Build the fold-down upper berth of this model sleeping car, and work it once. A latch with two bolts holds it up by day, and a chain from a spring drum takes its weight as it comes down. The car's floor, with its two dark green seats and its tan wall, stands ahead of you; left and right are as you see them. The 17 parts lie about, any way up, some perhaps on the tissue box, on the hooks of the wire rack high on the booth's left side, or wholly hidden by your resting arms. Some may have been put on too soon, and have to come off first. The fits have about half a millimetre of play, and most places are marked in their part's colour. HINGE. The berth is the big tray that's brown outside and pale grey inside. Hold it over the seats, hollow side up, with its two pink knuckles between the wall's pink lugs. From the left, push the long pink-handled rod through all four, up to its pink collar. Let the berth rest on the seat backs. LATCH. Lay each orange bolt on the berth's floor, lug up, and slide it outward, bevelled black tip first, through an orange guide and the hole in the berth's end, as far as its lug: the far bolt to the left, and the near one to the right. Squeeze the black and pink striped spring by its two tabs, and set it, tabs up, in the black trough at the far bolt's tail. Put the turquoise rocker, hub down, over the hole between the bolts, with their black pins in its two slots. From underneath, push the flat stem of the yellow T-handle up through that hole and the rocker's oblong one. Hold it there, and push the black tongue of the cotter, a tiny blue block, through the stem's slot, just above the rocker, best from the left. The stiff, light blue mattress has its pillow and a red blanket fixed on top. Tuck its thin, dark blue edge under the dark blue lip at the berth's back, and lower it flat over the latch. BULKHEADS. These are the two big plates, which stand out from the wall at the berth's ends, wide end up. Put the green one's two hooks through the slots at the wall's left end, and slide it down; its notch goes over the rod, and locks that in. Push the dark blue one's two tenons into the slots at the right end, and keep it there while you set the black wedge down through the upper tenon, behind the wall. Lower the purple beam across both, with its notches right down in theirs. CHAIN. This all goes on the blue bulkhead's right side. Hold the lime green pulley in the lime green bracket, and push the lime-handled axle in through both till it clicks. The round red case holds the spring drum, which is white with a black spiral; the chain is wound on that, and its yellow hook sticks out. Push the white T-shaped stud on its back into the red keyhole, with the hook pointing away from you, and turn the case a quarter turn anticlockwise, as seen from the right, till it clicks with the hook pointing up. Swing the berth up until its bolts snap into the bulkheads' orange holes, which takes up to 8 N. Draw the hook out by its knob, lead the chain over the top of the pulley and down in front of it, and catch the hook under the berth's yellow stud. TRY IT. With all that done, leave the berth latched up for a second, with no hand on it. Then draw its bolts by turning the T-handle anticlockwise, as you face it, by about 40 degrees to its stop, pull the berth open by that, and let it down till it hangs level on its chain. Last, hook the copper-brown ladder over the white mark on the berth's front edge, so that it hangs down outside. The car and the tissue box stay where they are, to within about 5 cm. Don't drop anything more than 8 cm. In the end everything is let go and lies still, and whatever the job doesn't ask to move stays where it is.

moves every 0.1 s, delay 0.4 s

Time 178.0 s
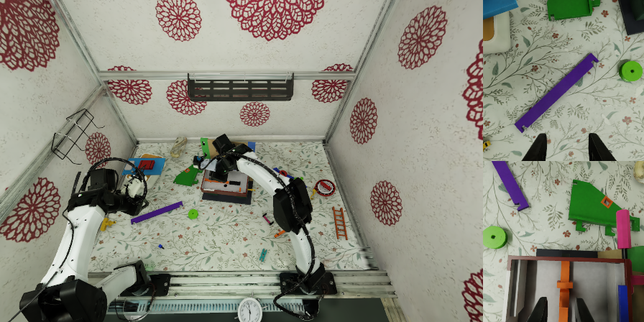C550 R466680384445581518511485598021 L405677351517587547594500466034

R500498499
R499502499
R499504499
R499504499
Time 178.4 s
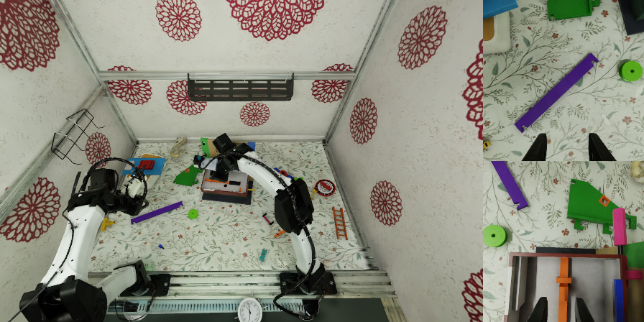C550 R467678384445581520511483598021 L405677351517587547594500466034

R499503499
R499503499
R500503500
R500503500
R500503500
R500503500
R500503500
R500503500
R500503500
R500503500
R500503500
R500503500
R500502500
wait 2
R509501489499506500500
R518500477498512501500
R522495473499515501500
R521476476503518505500
R520469481506520507500
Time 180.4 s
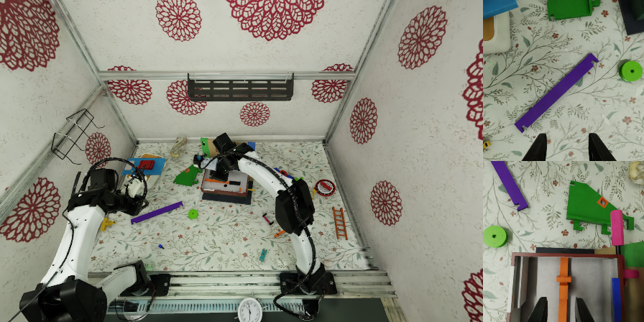C550 R468678383446582520512483598021 L405677351517587547594500466034

R518475486505518506500
R521482485503520505500
R523487484502522504500
R521490487502519503500
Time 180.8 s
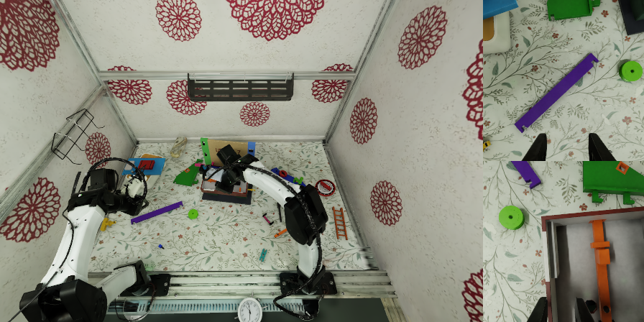C550 R476683372452585521524490597021 L405677351517587547594500466034

R522488486502520504500
R525489486503523504500
R522492488502519504500
R524491488502521504500
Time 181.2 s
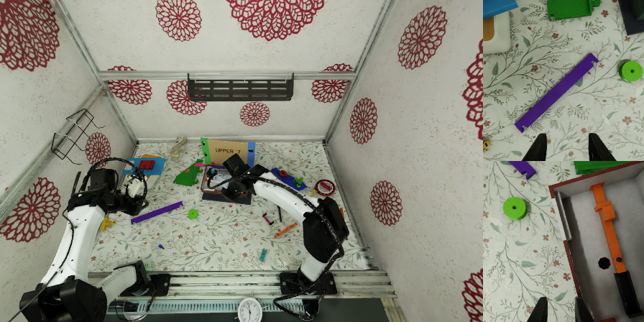C550 R484681363456585528541491591021 L405677351517587547594500466034

R526493488502523504500
R522495490502519503500
R525495489502520503500
R529497488501523503500
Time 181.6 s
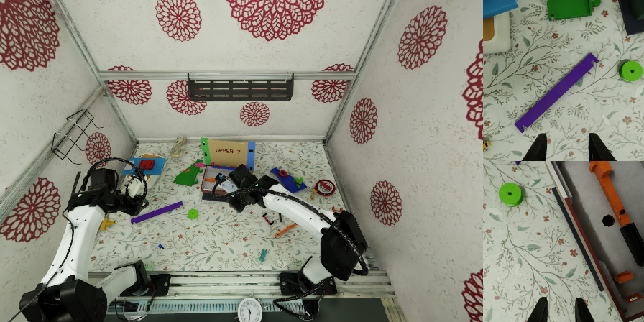C550 R491682356461585534556493582021 L405677351517587547594500466034

R524499490501518502500
R527499488501520501500
R530501488500523501500
R538506482499526501500
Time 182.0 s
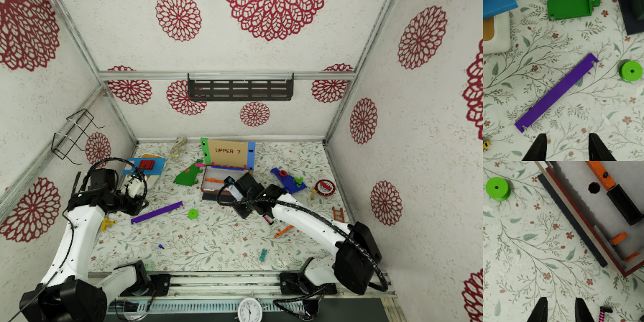C550 R498683351466585540570495571021 L405677351517587547594500466034

R542507481499529501500
R543507482499530501500
R543509484499530501500
R544511485499530500500
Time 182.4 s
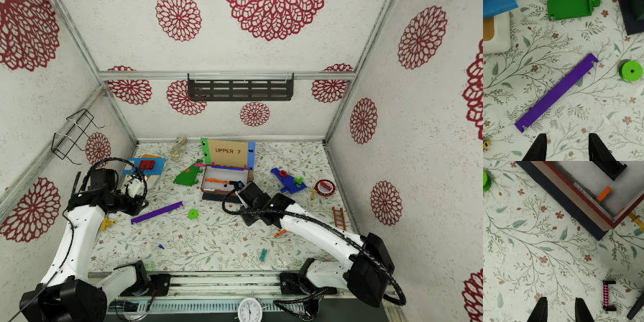C550 R506685345473586543582497557021 L405677351517587547594500466034

R544513486499530500500
R544514488499530500500
R544515489499530500500
R542515492499528499500
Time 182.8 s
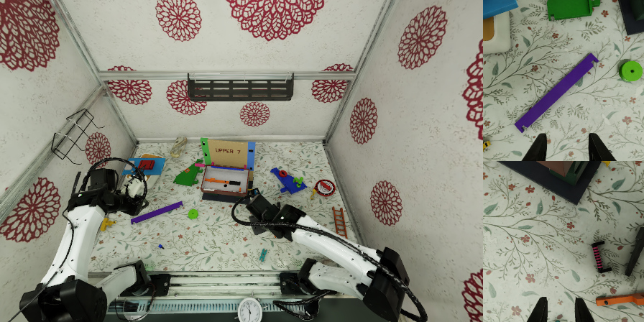C550 R518689338484588545594500534021 L405677351517587547594500466034

R538514495500526499500
R533512498501522499500
R523506500502515499500
R520503502502513499500
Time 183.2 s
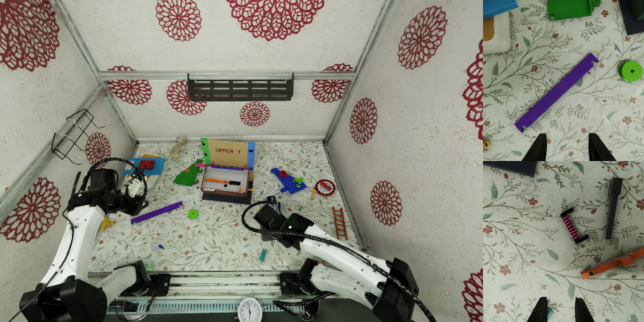C550 R529695332495590544600501508021 L405677351517587547594500466034

R518502503502511499500
R518504503502511498500
R517504502502509498500
R515503503502508498500
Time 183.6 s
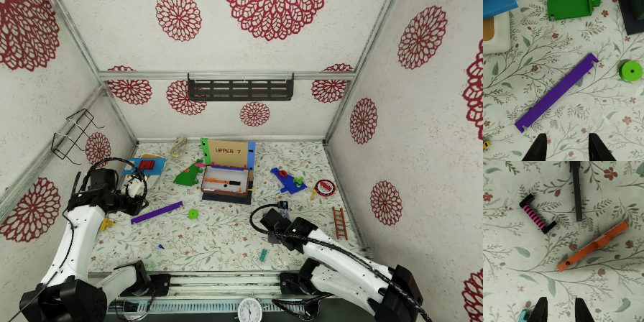C550 R537700330503591541599501490021 L405677351517587547594500466034

R514502503503508498500
R513501503503507498500
R513501504503507499500
R512499505503506499500
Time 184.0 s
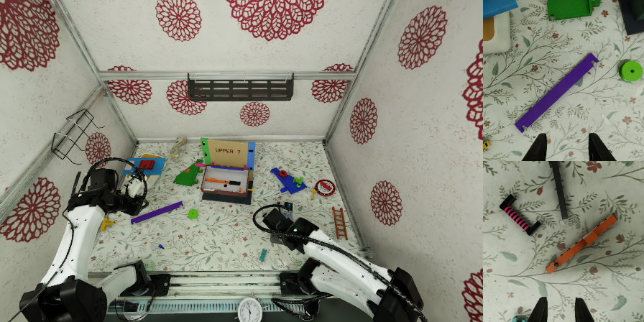C550 R541702330507592539598501481021 L405677351517587547594500466034

R509498505504505499500
R505497505504503499500
R504497504504502499500
R504496505504502498500
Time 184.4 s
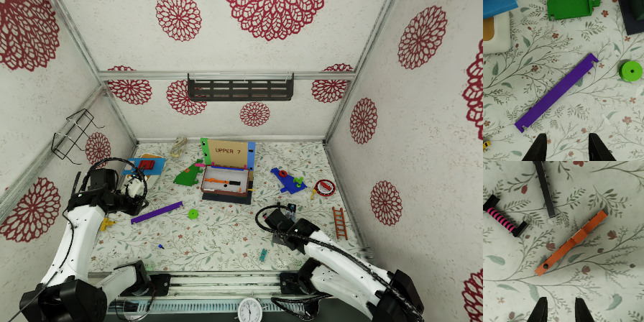C550 R543704329509592538597500476021 L405677351517587547594500466034

R504496505504501498500
R504496504503501498500
R503497503
R501498502
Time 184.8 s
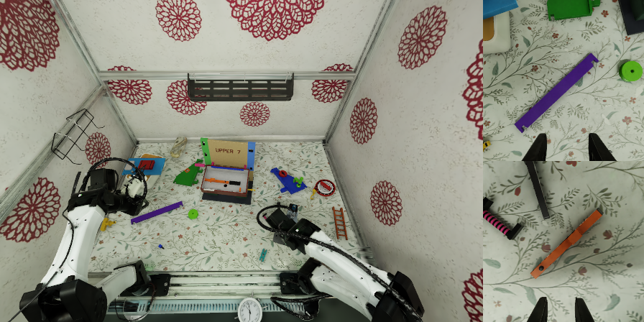C550 R544704329510592538596501473021 L405677351517587547594500466034

hold
hold
hold
hold
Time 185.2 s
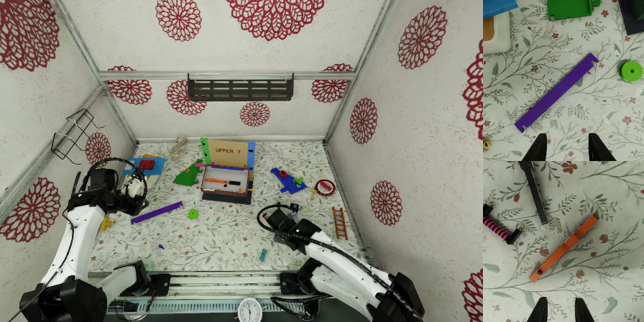C550 R545703330511591540596500473021 L405677351517587547594500466034

R509489505501496501500 L514503499500502500510
R519478510502492501500 L528506497500504500510
R526469513502488500500 L538508496500505500506
R515475508500485500500 L526506497
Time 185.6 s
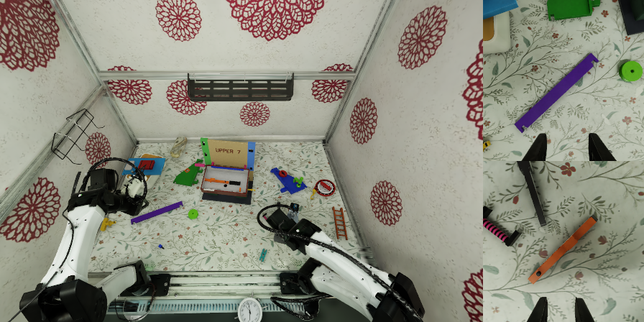C550 R545703330512591541596500472021 L405677351517587547594500466034

R512477506498481499500 L524506499501499500500
R513478505496479499500 L527507500501499500500
R518471508498479500500 L535509499501501500500
R509475507499480501500 L524506501
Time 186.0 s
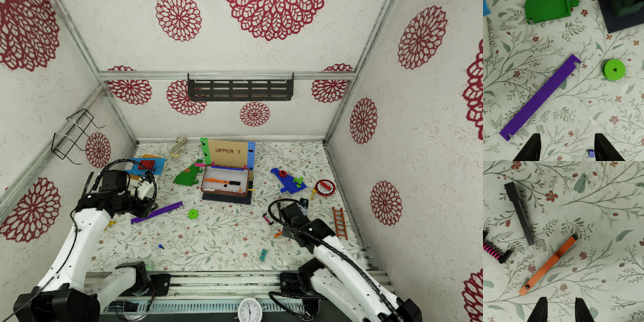C550 R553696335512588546595502470021 L414678349521587544591499459044

R506477507499477501500 L523506502501498500500
R507477508499476501500 L527507502501499500500
R514471512500477502500 L536509501501501501500
R507476511501479502500 L525508502
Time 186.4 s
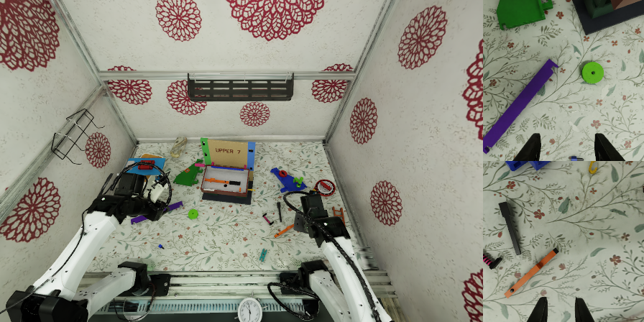C550 R563688337511588546597499477021 L425681348524587543588499453044

R504475511501477503500 L524508503501498500500
R506474511501477503500 L527508503502499500500
R513467514503478503500 L535510502501501500500
R506475511503481503500 L526508502
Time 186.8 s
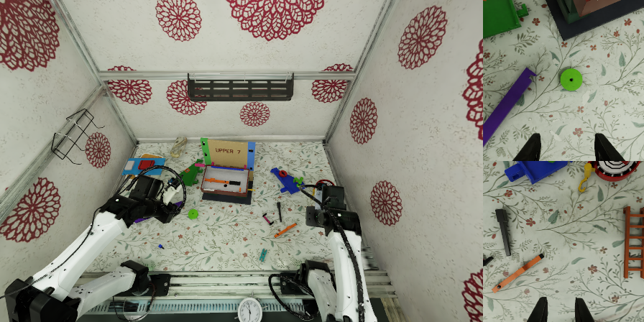C550 R571680340509588546599497488021 L436682346527587541586498448044

R504476510503480504500 L525507504502499500500
R506474510503479504500 L529505504503500500500
R514465514504480504500 L539507503503502500500
R507474512504482504500 L529504505
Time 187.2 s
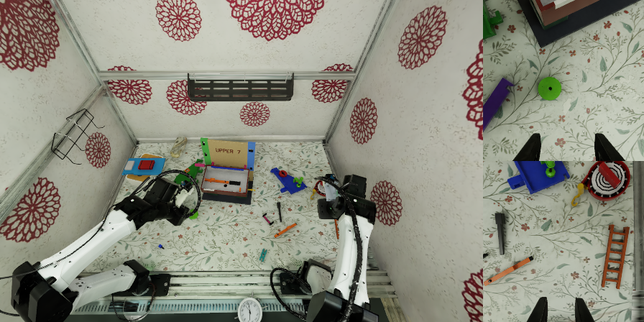C550 R578673344503589546600496501021 L446685345528588539583498444044

R504475510504481505500 L530500507504500499500
R504474509503481506500 L534496509505500498500
R512467513504481505500 L543497507504502498500
R505475511504484505500 L533497507504501498500
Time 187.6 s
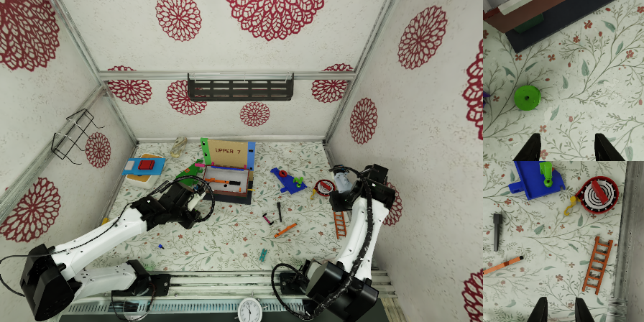C550 R586665348498589546599495513021 L456689343529589536580498440044

R494488504503487506500 L533498507504500498500
R485496499502491507500 L536498506504501498500
R486496500502493507500 L545500505504503498500
R489496502503495506500 L547501505504503498500
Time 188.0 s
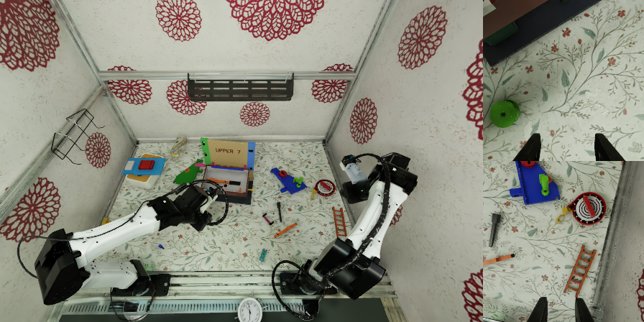C550 R593656352494589546597494525021 L466691343530589534577498437044

R490495503503496506500 L547501505504503498500
R492496503503497505500 L547501505504503498500
R494497503503498504500 L548502504504503498500
R496498502502499503500 L548502503504503498500
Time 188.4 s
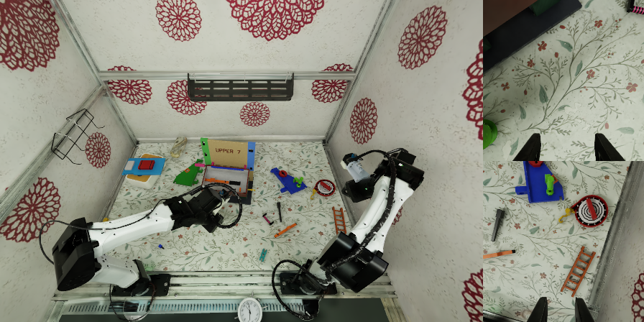C550 R593655351490589545595495532021 L478693342532589533574498433044

R498499501 L547503503503504498500
L547503503503504498500
L547504503503504498500
L547505501503504499500
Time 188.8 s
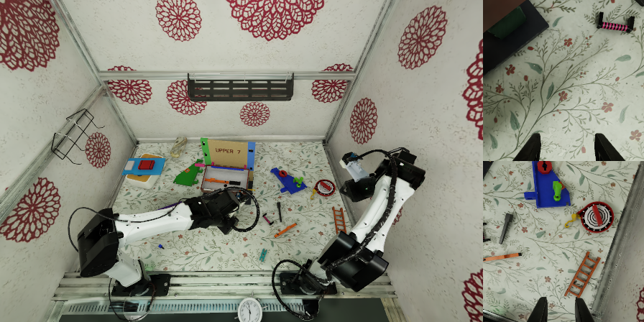C550 R591654352485587546594498534021 L492696341534589531569498428044

L547505500502505499500
L547506500502505499500
L545507499502505500500
L544509497502505501500
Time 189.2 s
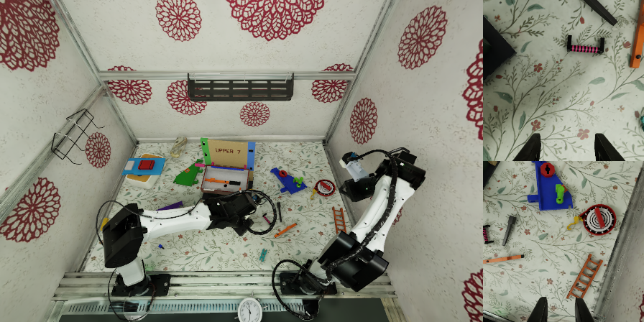C550 R590654352483587547594499535021 L507698340537588529564498424044

L543510496501506501500
L539511496501506502500
L526510498501504502500
L521509497501504503500
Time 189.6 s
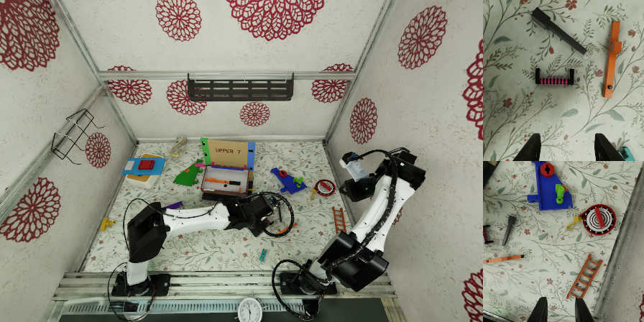C550 R590654352483587547594499535021 L522700340541587528560498420044

L518509496500504503500
L521508497501504502500
L518509496500504502500
L513510496500504503500
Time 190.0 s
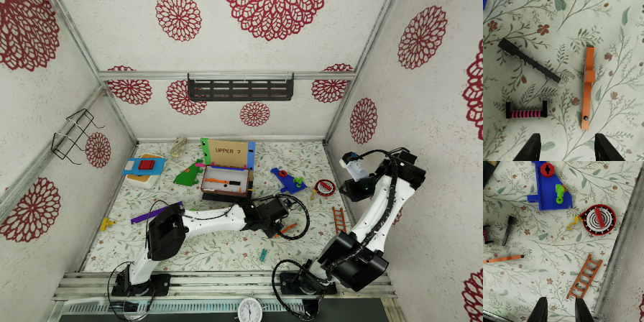C550 R590654352483587547594499535021 L534702339543586527556498417044

L511509496500503503500
L510508496501503503500
L510508496501503503500
L509509496501503502500
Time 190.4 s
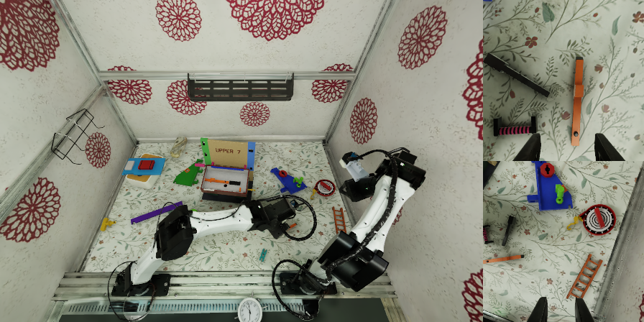C550 R590654352483587547594499535021 L540702339544586526554498416044

L509509497500503502500
L505509498500502502500
L505507498
L502507498
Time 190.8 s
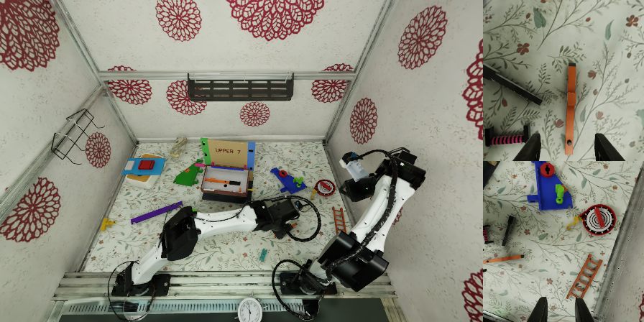C550 R590654352483587547594499535021 L544703339544586525552498415044

L502507498
L502506498
L502507498
L502506498
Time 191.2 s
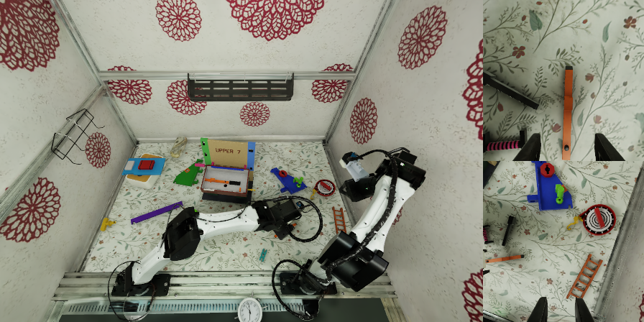C550 R591654352483587547594499535021 L545703339544586525552498414044

L501504499
hold
hold
hold
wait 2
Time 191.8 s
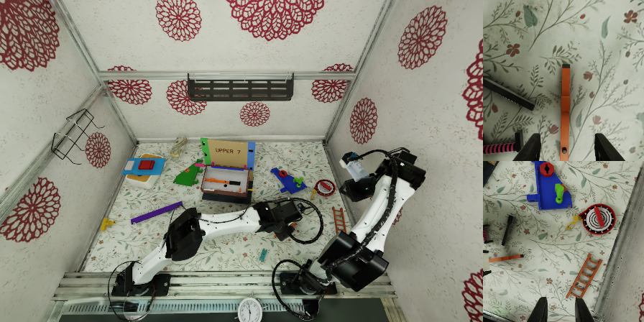C550 R591654352484587547594499535021 L545705338543587524551499414044

hold
L505508503
L508515505501501500500
L509520507
L508521506
L508515507
L510508506501501497500
L509504506501501497500
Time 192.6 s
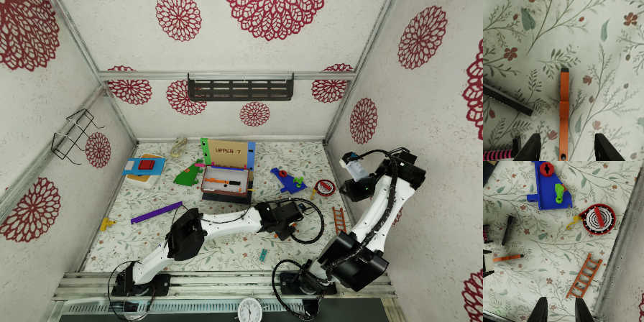C550 R591654352484587547594499535021 L547707338543587524550499413044

L509504505501500497500
L508505505
L507507505
L506508505
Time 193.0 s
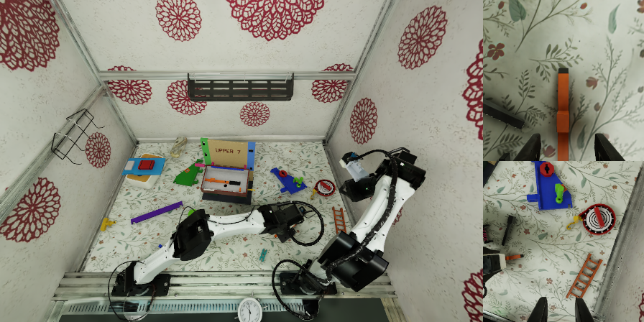C550 R591654352484587547594499535021 L548713339541588524549500413044

L505505505
L504502504
L504500504
L504499504
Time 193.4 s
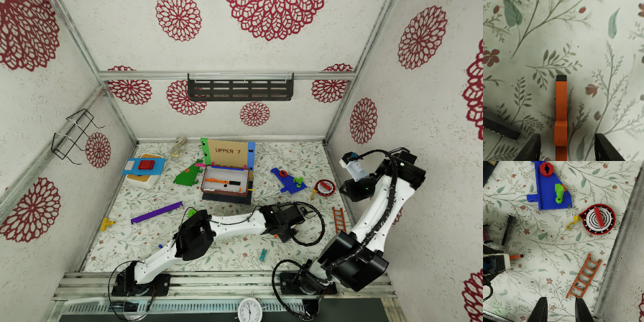C550 R591654352484587547594499535021 L550715340542587524549500413044

L503500504
L502501504
L501501503
L500500503
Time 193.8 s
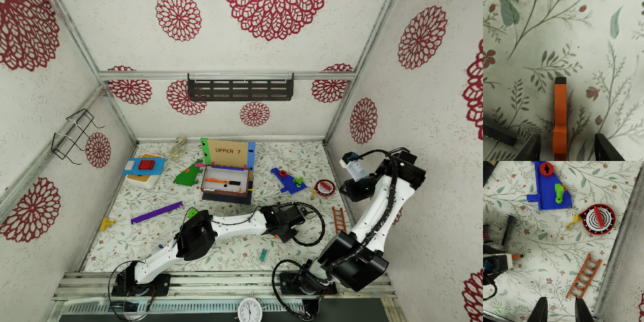C550 R591654352484587547594499535021 L551716340542587524549500413044

L500500503
L499501502
L499501502
L498501502
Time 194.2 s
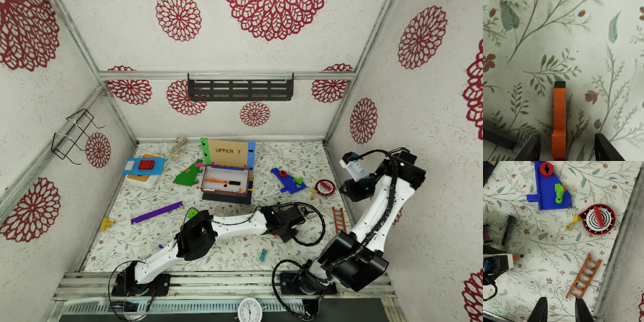C550 R591654352484587547594499535021 L551716340543587524549500413044

L498501501
hold
hold
hold
hold
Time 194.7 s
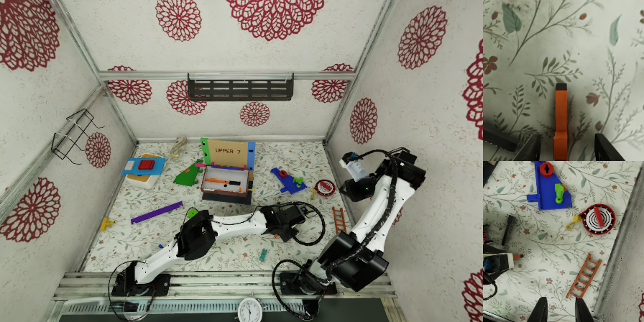C550 R591654352484587547594499535021 L551716341544586524549500413044

hold
hold
hold
hold
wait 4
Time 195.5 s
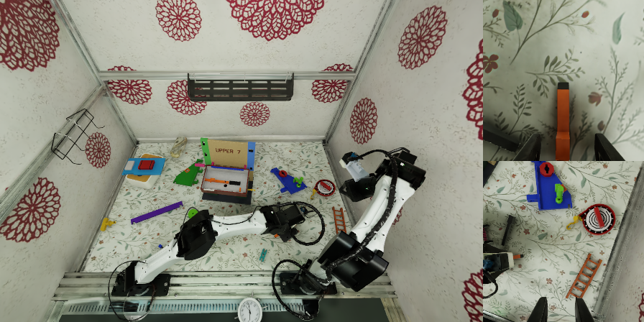C550 R591654352484587547594499535021 L551716341543587524549500413044

L501498500500500500460
L501498500500500500460
L501498500500501500478
L501498500500500500492
L501498500500500500492
L501498500500500500492
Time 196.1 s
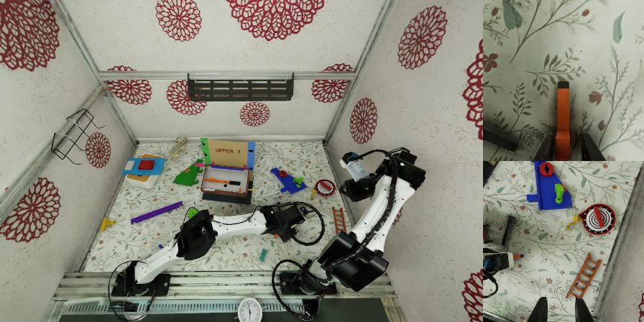C550 R591654352484587547594499535021 L551717341543587524549500413016

L501498500
hold
hold
hold
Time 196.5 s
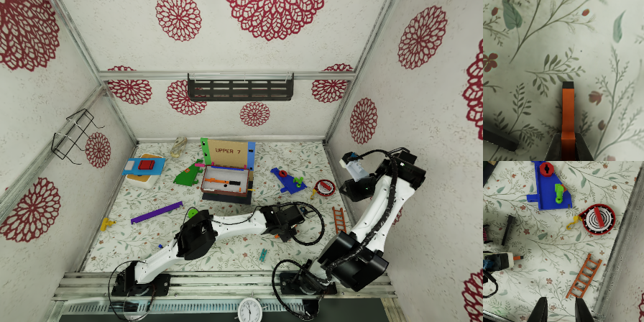C550 R591654352484587547594499535021 L551717341543587524549500413009

hold
hold
hold
L500490500
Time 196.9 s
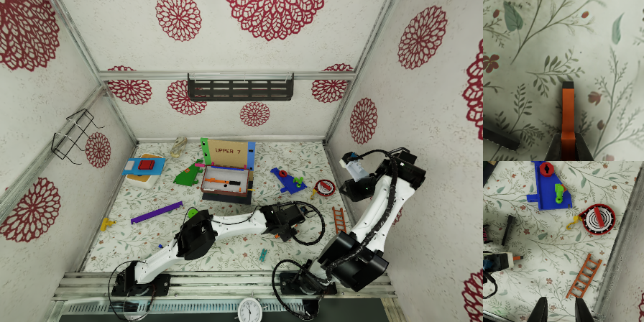C550 R591654352484587547594499535021 L551716341543587524549500413009

L500479500
L500469500
L498465499
L496475498
L494486498
L494493498
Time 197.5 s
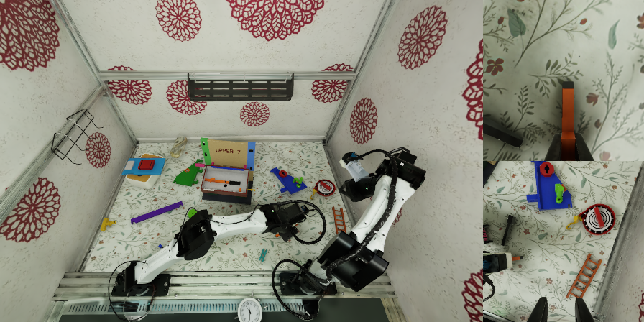C550 R591654352484587547594499535021 L552713341544587524549500413009

L496493498
L498492499
L499491499
L499491500
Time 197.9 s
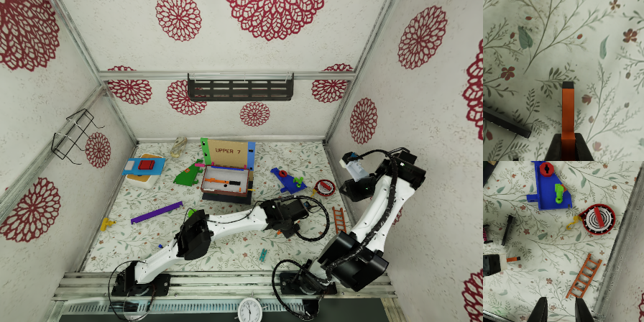C550 R591654352484587547594499535021 L552707341543587524549500413009

L500491500
L500491500
L500491500
L500492500
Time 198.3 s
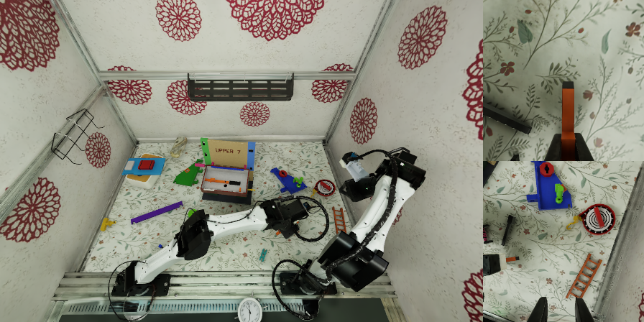C550 R591654352484587547594499535021 L551707341542588524549500413009

L500495500
hold
L499504500
L499505500
L499504500
